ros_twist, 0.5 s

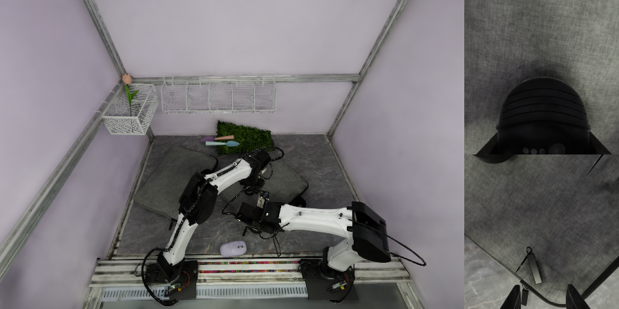R 179 -33 79, 42 5 -91, -24 -96 -17, 35. L 344 -32 67, 18 -11 -98, -65 -76 -3, 61. Camera -119 72 875, 64 -1 -77, -2 -100 0

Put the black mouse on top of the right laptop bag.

right_twist: {linear: {x: -0.034, y: 0.059, z: -0.002}, angular: {x: 0.09, y: 0.12, z: -0.01}}
right_gripper: {position: 0.034}
left_twist: {linear: {x: 0.000, y: 0.001, z: -0.003}, angular: {x: 0.00, y: -0.01, z: 0.01}}
left_gripper: {position: 0.020}
